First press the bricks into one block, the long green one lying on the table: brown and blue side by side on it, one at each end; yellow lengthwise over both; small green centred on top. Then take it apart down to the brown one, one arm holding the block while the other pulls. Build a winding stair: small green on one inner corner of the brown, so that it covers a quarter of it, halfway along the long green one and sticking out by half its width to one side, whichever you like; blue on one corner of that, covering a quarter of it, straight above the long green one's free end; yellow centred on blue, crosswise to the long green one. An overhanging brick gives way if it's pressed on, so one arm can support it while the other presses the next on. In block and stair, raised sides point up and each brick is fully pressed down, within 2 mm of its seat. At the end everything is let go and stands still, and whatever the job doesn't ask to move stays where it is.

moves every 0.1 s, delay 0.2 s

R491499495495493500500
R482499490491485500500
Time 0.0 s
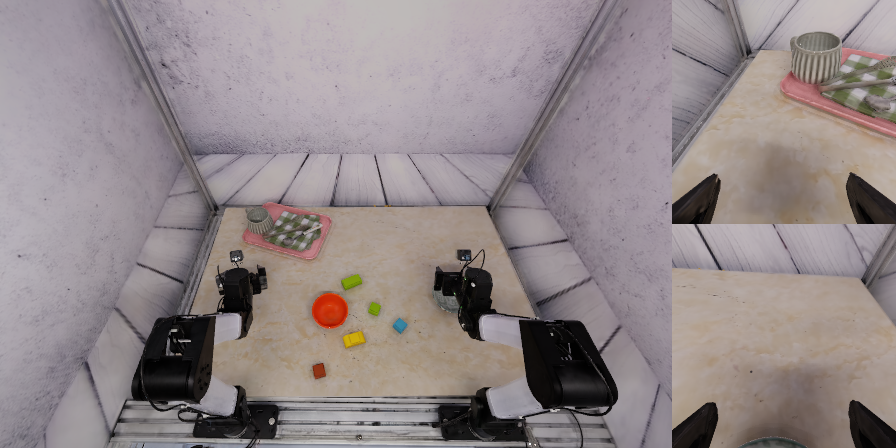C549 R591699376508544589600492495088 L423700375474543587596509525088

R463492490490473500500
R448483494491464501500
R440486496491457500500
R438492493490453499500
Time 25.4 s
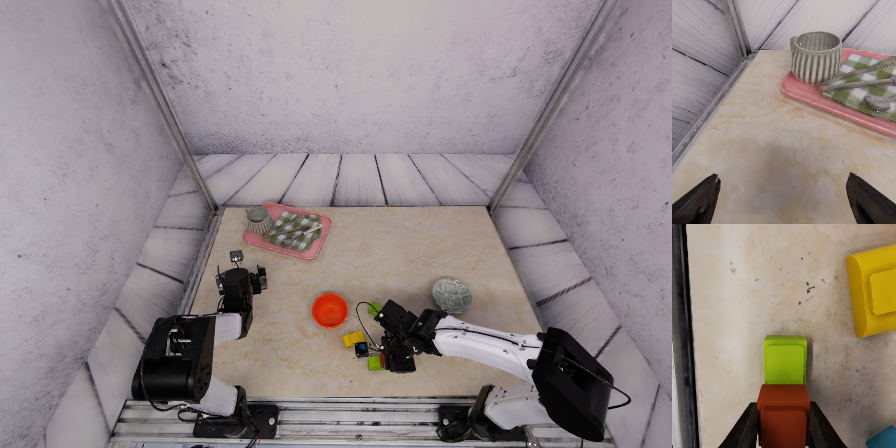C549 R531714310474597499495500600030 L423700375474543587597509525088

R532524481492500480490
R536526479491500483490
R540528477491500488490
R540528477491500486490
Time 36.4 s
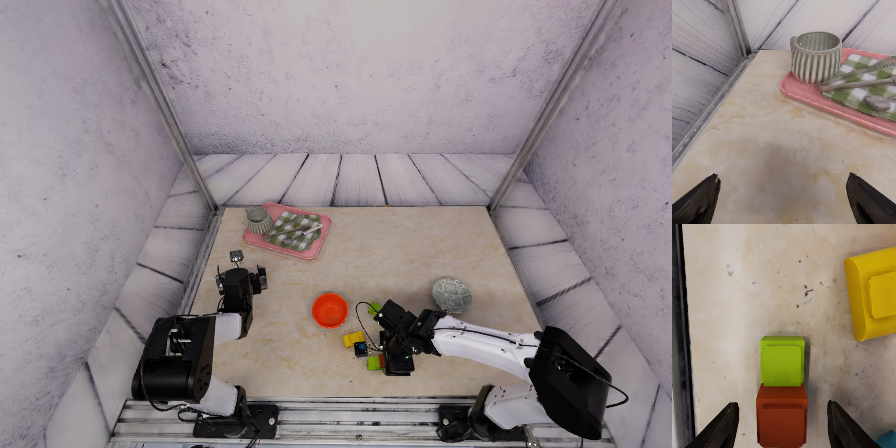C549 R531715311473596499495500600059 L423700375474543587597509525088

R502501499
R502501500
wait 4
R504495498499502498500
R507490496498503497500
R507478498498509497500
R506468501499515498500
R510463519501527500500
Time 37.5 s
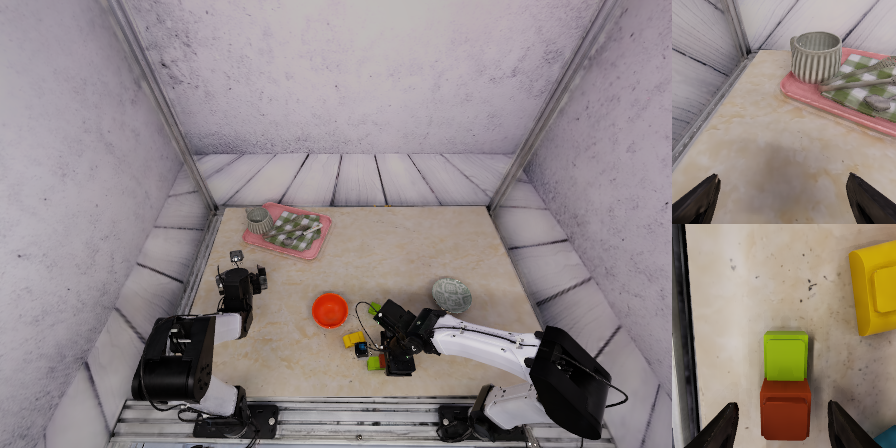C549 R532714310477597497496502600059 L423700375474543587597509525088

R515464534502537501500
R523478547502545501500
R526490553502548501500
R526498552502544502500
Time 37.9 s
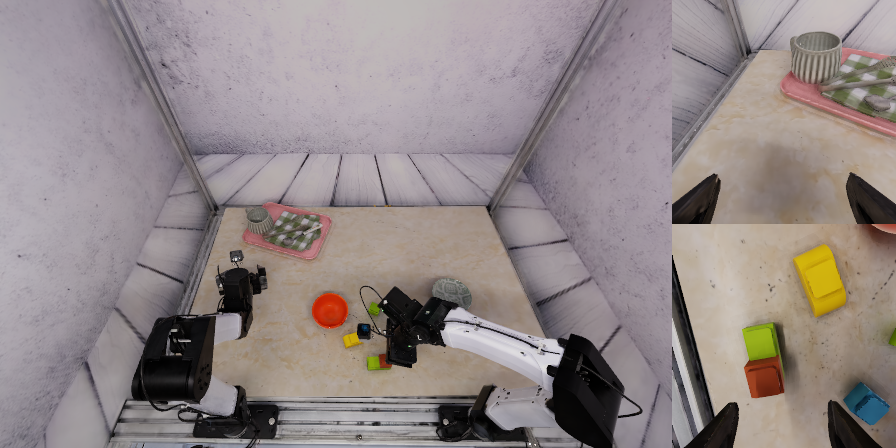C549 R535703319476597506525500597059 L423700375474543587597509525088

R522500552502540502500
R515507546503532503500
R509513539504525504500
R504519524504515503500
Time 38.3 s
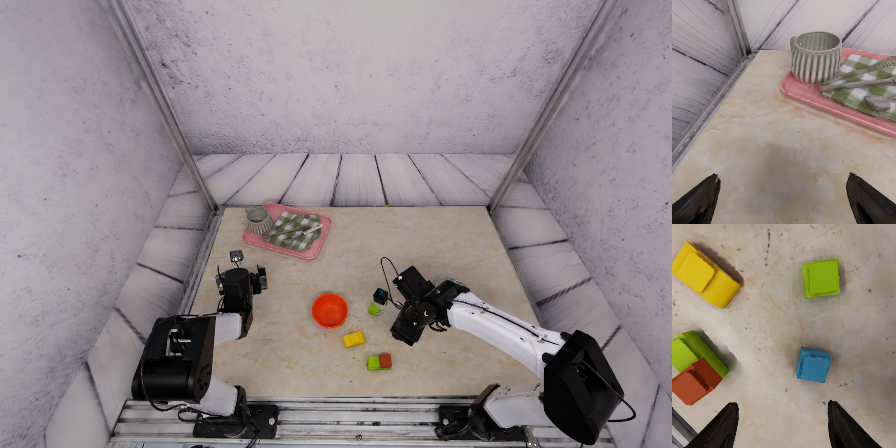C549 R544704334481597515562500578059 L423700375474543587597509525088

R502523513503508502500
R502523503501504500500
R504519499499504500500
R503511501500503500500
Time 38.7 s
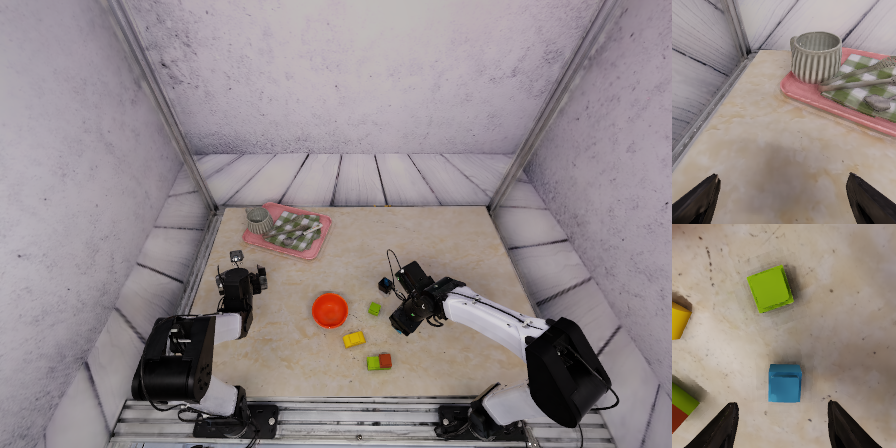C549 R545710338482597518570500572059 L423700375474543587597509525088

R502507501501503500500
R502505502501503500500
R503505501501503500500
R503505500
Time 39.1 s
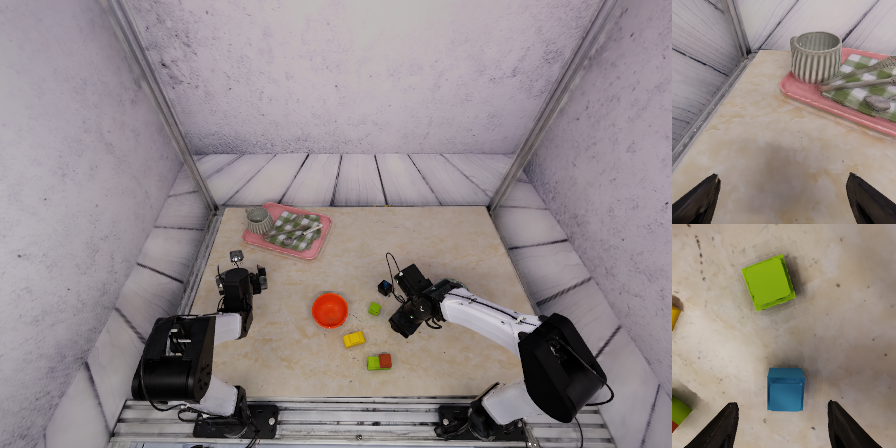C549 R545712338482597518570500572059 L423700375474543587597509525088

R503505499
R503504500
R501501501
hold
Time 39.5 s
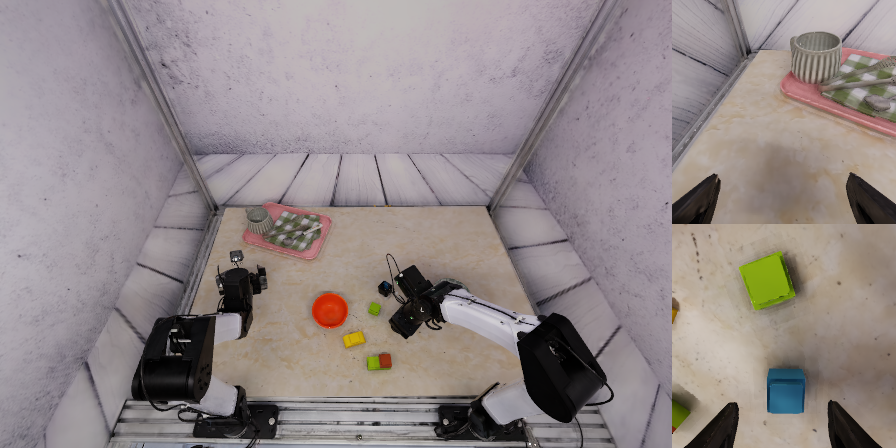C549 R545713338482597518571500571059 L423700375474543587597509525088

hold
hold
hold
hold
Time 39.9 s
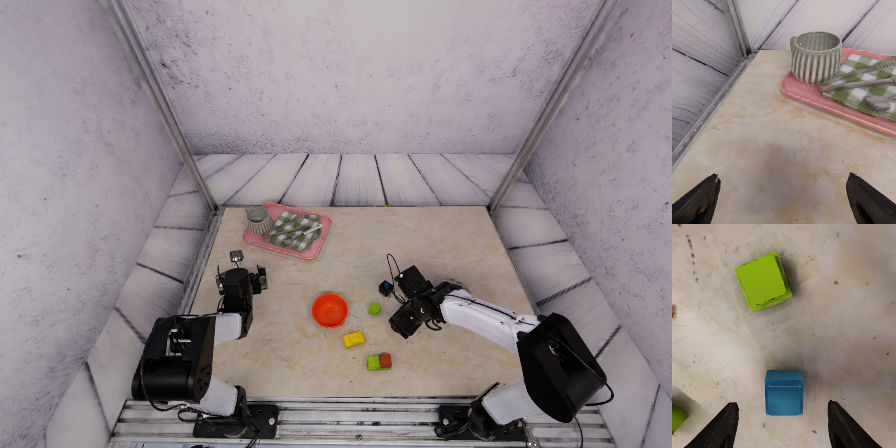C549 R545713338482597519572500570059 L423700375474543587597509525088

R500506502501500501500
R499511504
R498511504
R498511503
R498509502
R499510500
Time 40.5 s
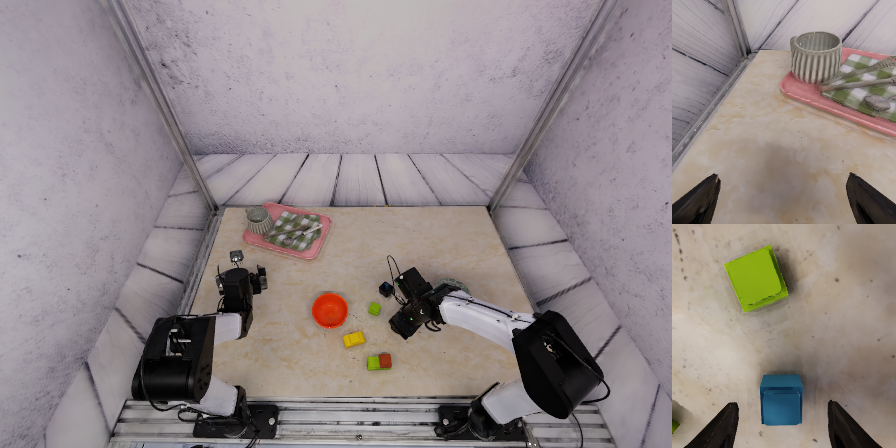C549 R546716339482596519572500569059 L423700375474543587597509525088

R500510500
R500509499
R501509498499499499500
R501508498
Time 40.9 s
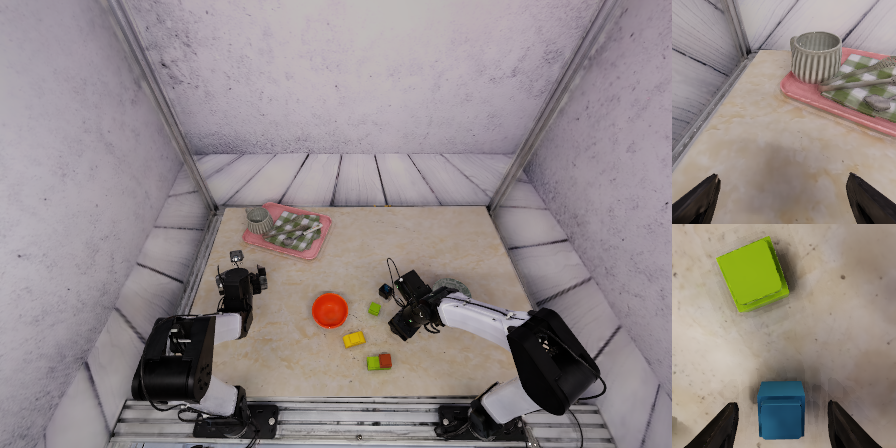C549 R546719339482596519572500569059 L423700375474543587597509525088

R501506499
R500504499
R500502499
R500502499
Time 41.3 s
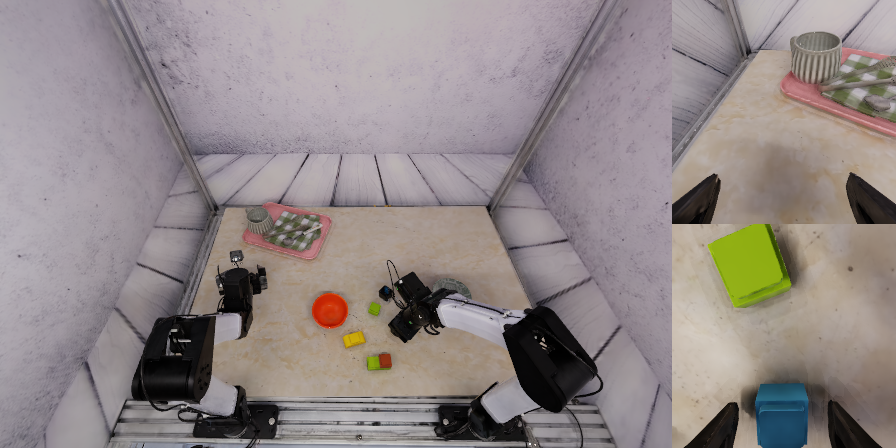C549 R546720338482597519572500569059 L423700375474543587597509525088

R500502499
R500502499
R500502499499499500460
R500501499499499500460
R500501499500499500460
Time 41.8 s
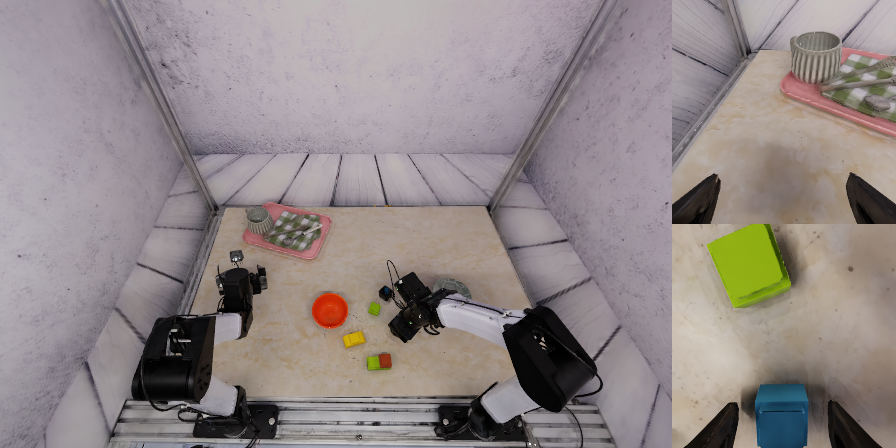C549 R546721338482597519572500569041 L423700375474543587597509525088

R500500500500500500470
R500500500500500499470
R500500500500500499470
hold
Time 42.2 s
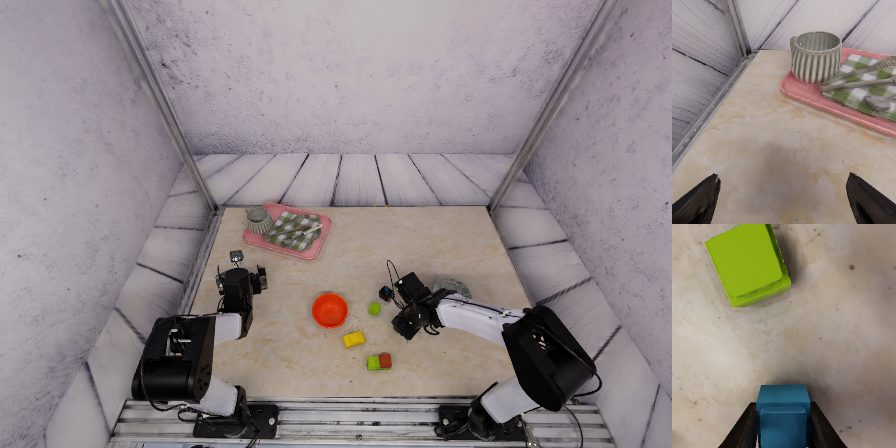C549 R546721338482597519572500569030 L423700375474543587597509525088

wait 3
R503492494497497498490
R506485488495494497490
R501467486495486498490
R495451486498478500490
R476445480502469503490
R462450469503462505490
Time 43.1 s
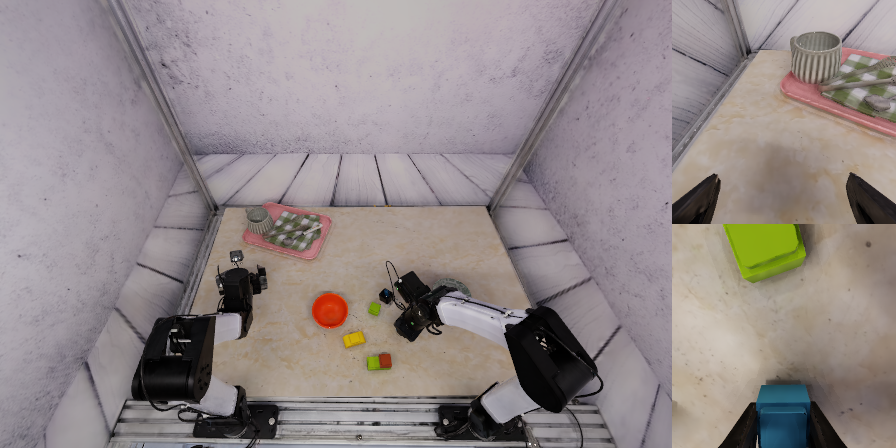C549 R548716335486598512566500575030 L423700375474543587597509525088

R453467454500458504490
R452478450499459503490
R455483454500464504490
R456484460500469505490
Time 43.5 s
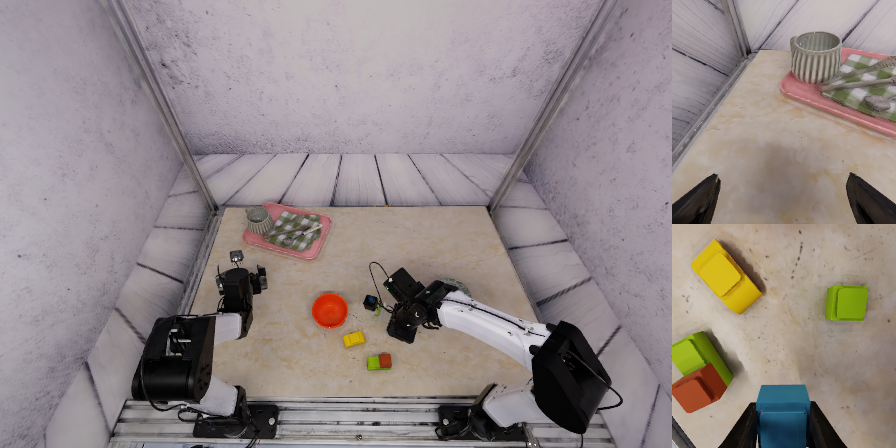C549 R534705325479598508531499595030 L423700375474543587597509525088

R460491468501476505490
R463499473501481505490
R476509482500488505490
R485515491500494505490
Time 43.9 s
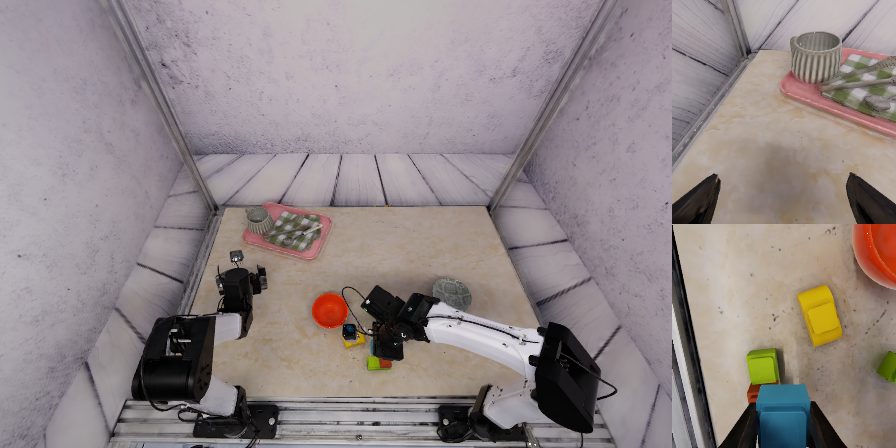C549 R522704313477597502502498600030 L423700375474543587597509525088

R495517497499498504490
R500517498499499503490
R500511499499499503490
R501507499499499503490
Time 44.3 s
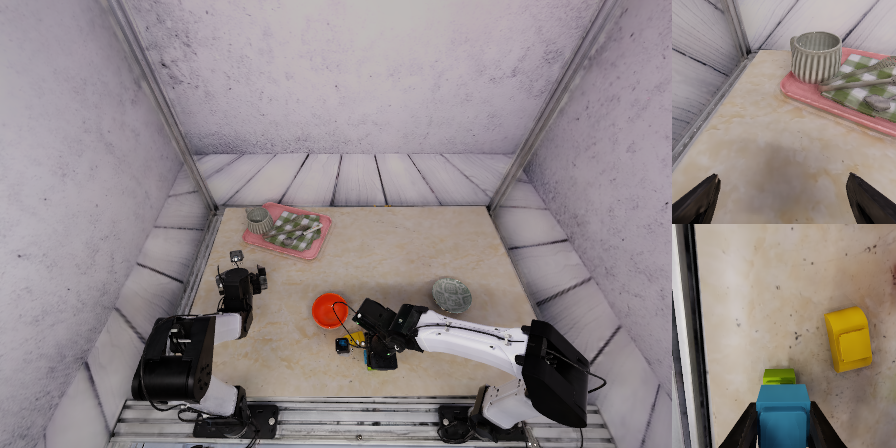C549 R520710310476597501497499600030 L423700375474543587597509525088

R501505499499499503490
R501504499499499503490
R501503498498499503490
R500502499499499503490
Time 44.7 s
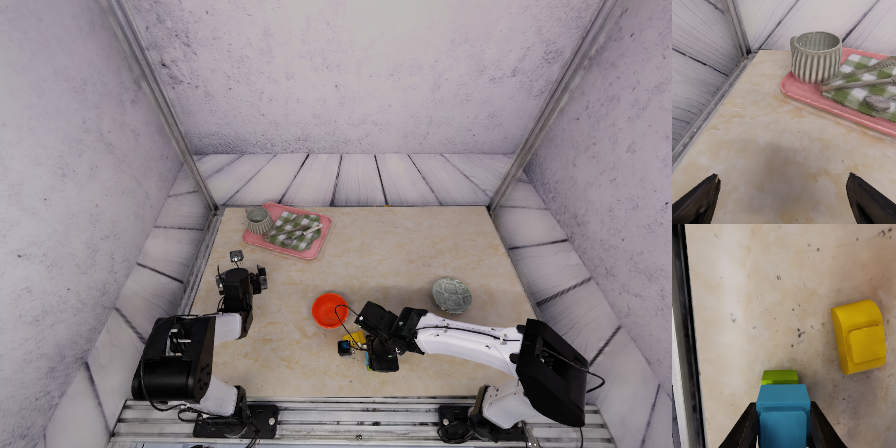C549 R522712311477597501497498600030 L423700375474543587597509525088

R500501498499499503490
R500500498499499503490
R499499498498500503490
R499498498498500503490
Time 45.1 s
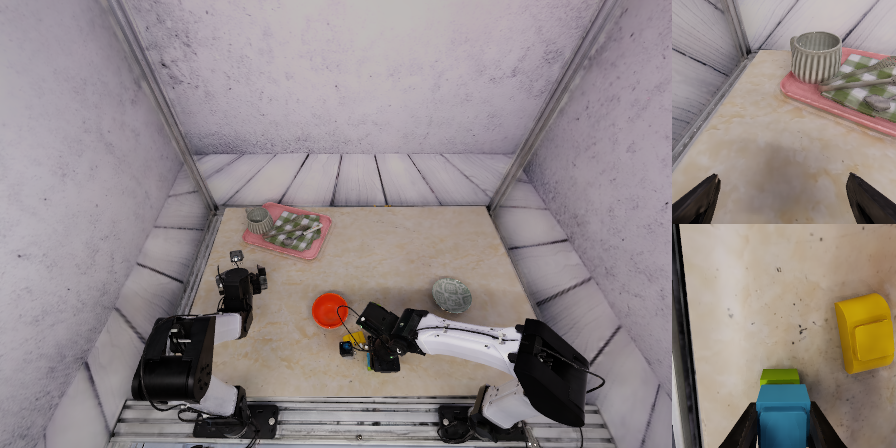C549 R523714310477597501497498600030 L423700375474543587597509525088

R498498498498500503490
R498498498
R498498498
R498498498
R499498498
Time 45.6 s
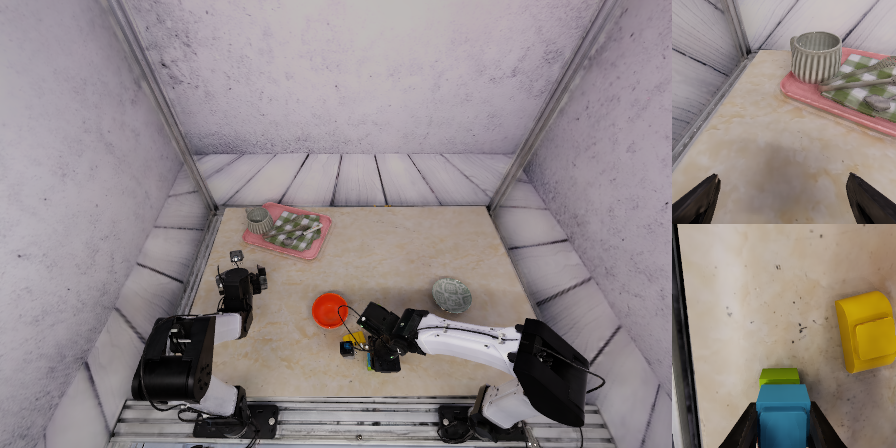C549 R523714311476597500497499600030 L423700375474543587597509525088

R499498498
R499498499
R499497500
R499497500
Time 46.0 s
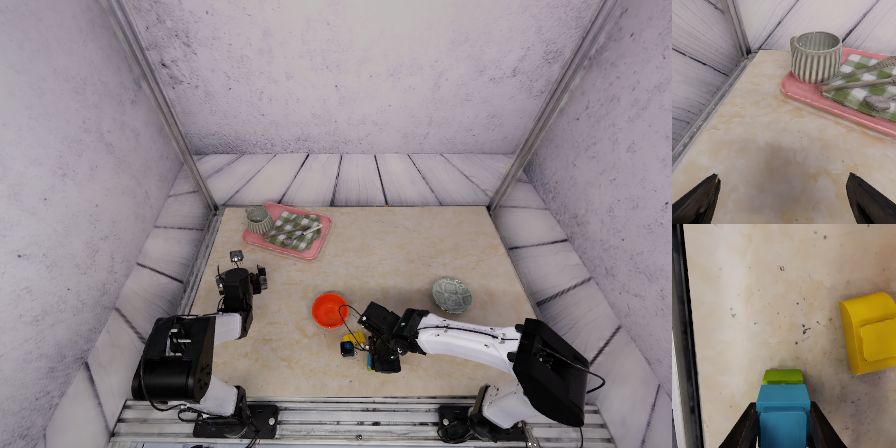C549 R523714310475597498497501600030 L423700375474543587597509525088

R499497501
R500498501
hold
hold
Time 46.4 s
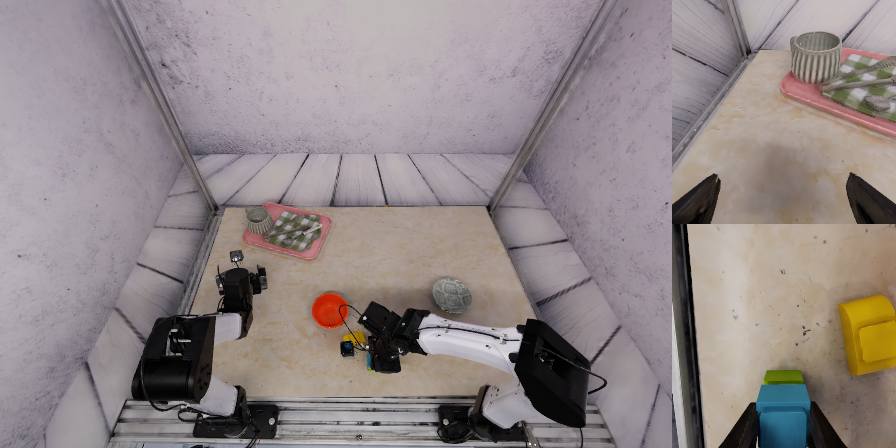C549 R522714310474597499497500600030 L423700375474543587597509525088

hold
R501501500501499500490
R501503500
R502503500
R501502501
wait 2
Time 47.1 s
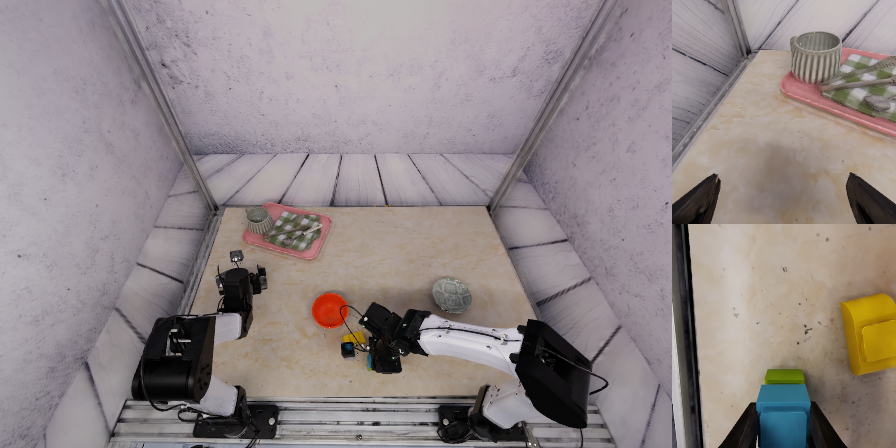C549 R523714310474597499496500600030 L423700375474543587597509525088

R500501501
R500501501
R500502501
R501503501
R502504500500500499490
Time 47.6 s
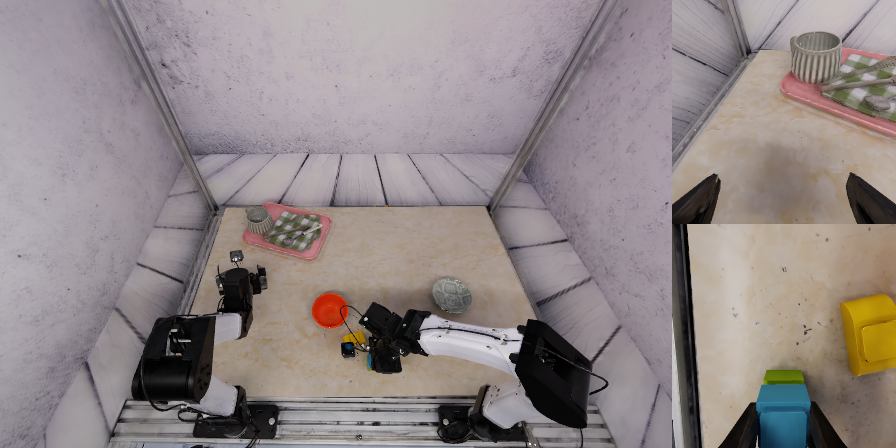C549 R523714310474596499496500600030 L423700375474543587597509525088

R503504499
R503504499499500498490
R504505499
R503504499
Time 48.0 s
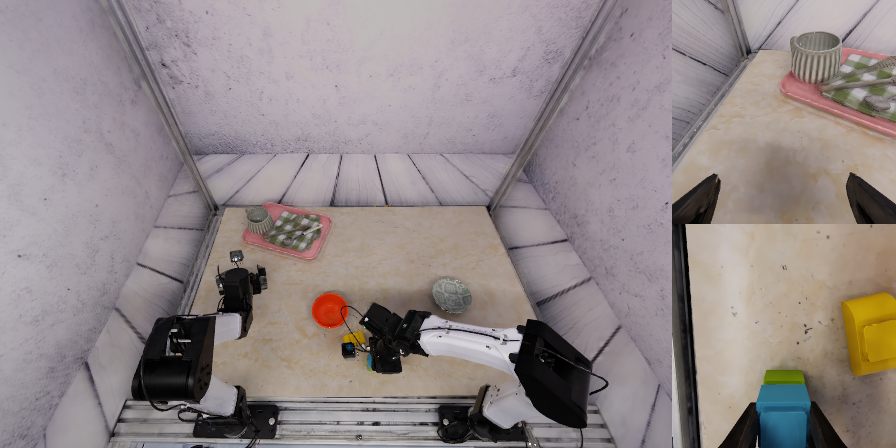C549 R523715310474596499496500600030 L423700375474543587597509525088

R503504499499500497490
R501502500500500498490
R498499501500500499490
hold
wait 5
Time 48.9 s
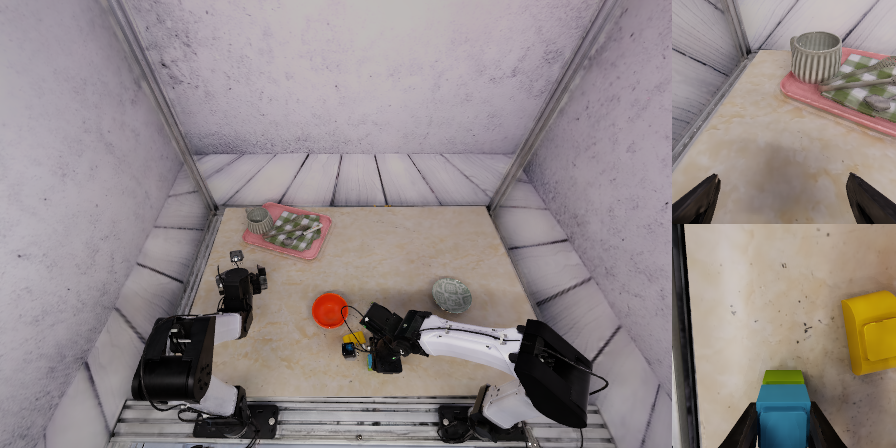C549 R523715310474597499496500600030 L423700375474543587597509525088

hold
R501503500
R501502500
hold
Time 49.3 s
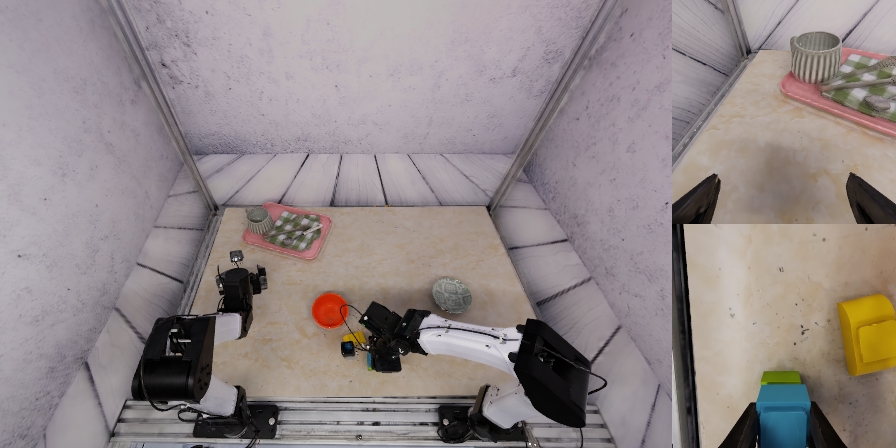C549 R523715310474597499496500600030 L423700375474543587597509525088

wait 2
R500498499
R501495499
R500495499
R499496499
R498497499
R498498499
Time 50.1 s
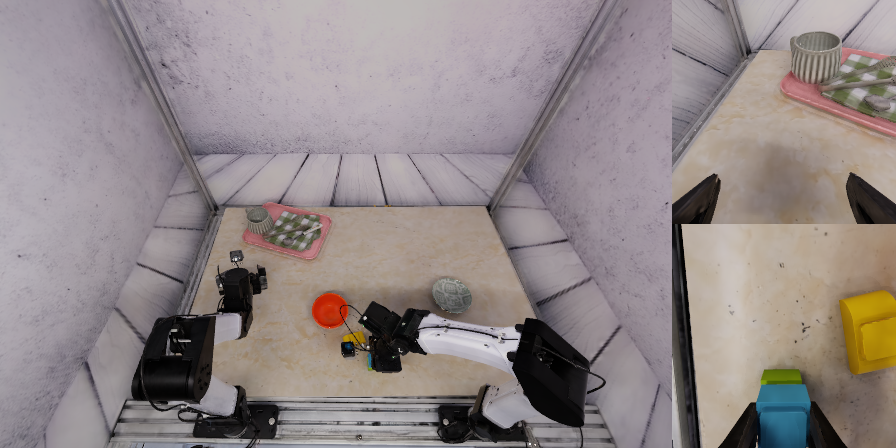C549 R523714310475597499496500600030 L423700375474543587597509525088

R498499499
hold
R499500499
hold
R500501499
R500502498
R501503498
R502504497500500500490
R503505497
R504505496
R502503497
